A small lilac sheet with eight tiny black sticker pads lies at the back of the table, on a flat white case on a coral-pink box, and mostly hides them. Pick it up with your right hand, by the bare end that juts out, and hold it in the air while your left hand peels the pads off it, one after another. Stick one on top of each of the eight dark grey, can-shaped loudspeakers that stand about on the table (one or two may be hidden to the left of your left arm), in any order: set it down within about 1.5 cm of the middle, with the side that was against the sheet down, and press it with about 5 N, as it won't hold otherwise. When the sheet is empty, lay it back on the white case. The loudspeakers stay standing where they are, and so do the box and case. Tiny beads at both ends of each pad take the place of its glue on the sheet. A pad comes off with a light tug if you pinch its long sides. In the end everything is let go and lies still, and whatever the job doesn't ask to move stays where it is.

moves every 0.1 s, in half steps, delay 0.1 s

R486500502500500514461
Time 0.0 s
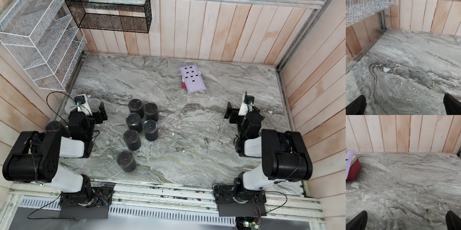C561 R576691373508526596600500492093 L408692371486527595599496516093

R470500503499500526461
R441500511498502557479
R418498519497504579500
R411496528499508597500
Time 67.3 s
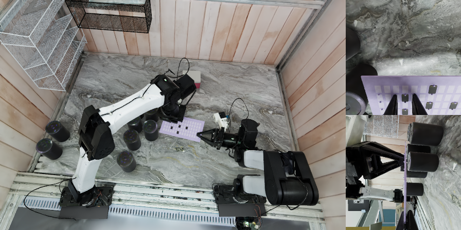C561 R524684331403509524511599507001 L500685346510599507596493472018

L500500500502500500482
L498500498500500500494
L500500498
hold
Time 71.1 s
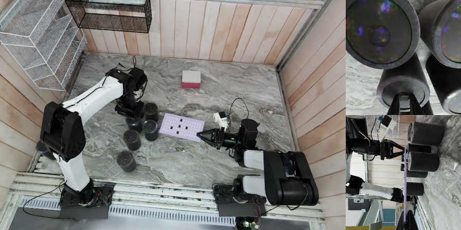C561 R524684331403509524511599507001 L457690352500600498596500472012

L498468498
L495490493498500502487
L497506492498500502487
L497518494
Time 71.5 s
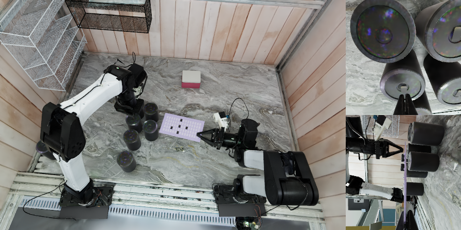C561 R524684331403509524511599507001 L457687353500600499596500472000

L498526496
L498536496
L500540502
L500530502
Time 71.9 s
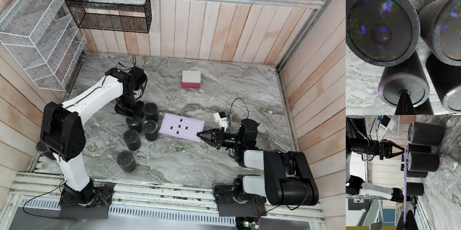C561 R524684331403509524511599507001 L457691352499600498596500472000

L500524502
L500524502
L500524502
L500524502
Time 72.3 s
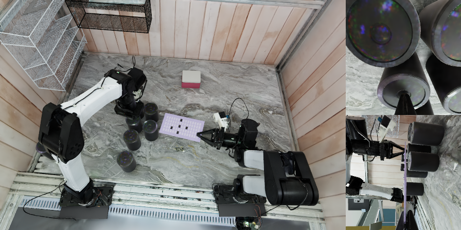C561 R524684331403509524511599507001 L457691352500600500596500472000

L500524502
L500524502
L500524502
L500524502
L500524502
L500524502
L500524502
L500524502
L500492502
L500462502
L533436492500500498519
L564416481502500496519
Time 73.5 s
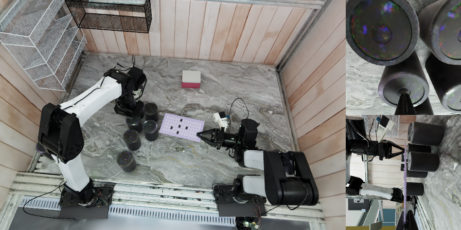C561 R524684331403509524511599507001 L458686353501600502596499472004

L613432453501498494514
L643456433499496492500
L659490428497492492500
L663510433497488492500
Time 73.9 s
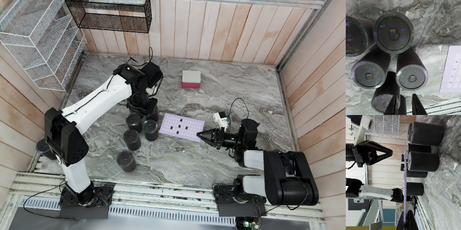C561 R524684331403509524511599507001 L480676345507599507594496467017

L626524454499486492500
L591528471499484492500
L545528493499484494500
L523532507500486496500
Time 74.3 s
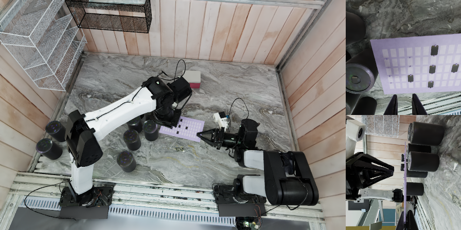C561 R524684331403509524511599507001 L496679338510599508595493468017

L513530507500492498500
L508526503498494502500
L506516503
L504512504
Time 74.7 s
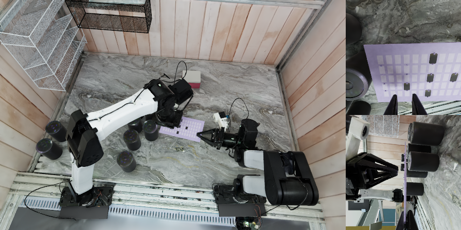C561 R524684331403509524511599507001 L497682339511599508595492471017

L504510504
L504510504
L504510504
L504504504
